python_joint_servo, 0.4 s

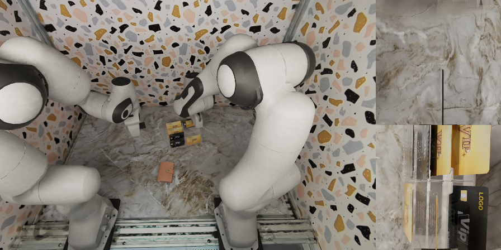R joints 20 11 1 -140 -4 147 -36, 441 -131 141, -5 -5 -100, 96 28 -6, 1. L joints 0 -7 -21 -158 0 155 99, 377 166 178, 7 2 -100, -96 -26 -7, 1. Camera -208 -72 868, 65 -3 -76, -2 -100 2
right.servo_j([0.351, 0.184, 0.026, -2.447, -0.070, 2.571, -0.635])
right.gripper.move(0.001)
left.servo_j([0.001, -0.122, -0.373, -2.759, -0.004, 2.700, 1.726])
left.gripper.move(0.001)

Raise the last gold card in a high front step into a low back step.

right.servo_j([0.335, 0.245, 0.050, -2.389, -0.006, 2.545, -0.674])
right.gripper.move(0.000)
left.gripper.move(0.000)
